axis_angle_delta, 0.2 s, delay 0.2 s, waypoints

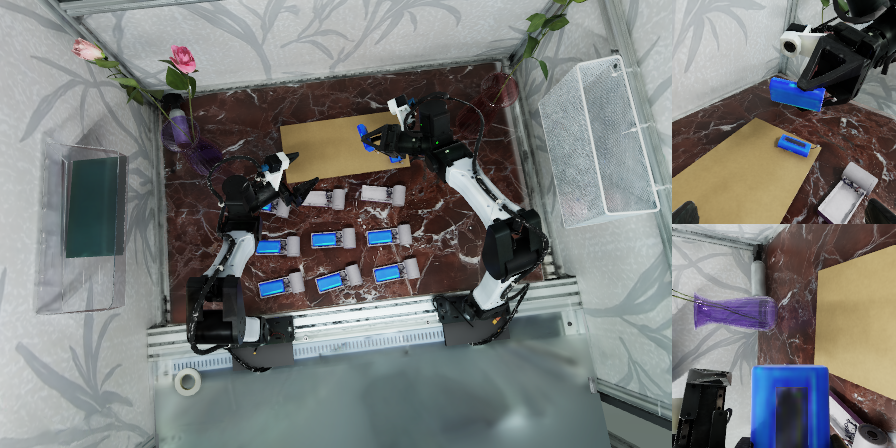R 462 -54 185, 30 86 -41, 4 -44 -90, 37. L 402 120 200, 48 -87 -12, -85 -49 18, 85. Camera 108 72 1103, 16 -2 -99, -11 -99 0

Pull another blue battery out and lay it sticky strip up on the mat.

right position: 2.6 -2.5 -5.4; rotation: -0.99 -0.16 -0.02 23.4; gripper: 0.0
left position: -2.5 6.5 -2.9; rotation: 0.63 0.72 0.30 23.5; gripper: 8.6
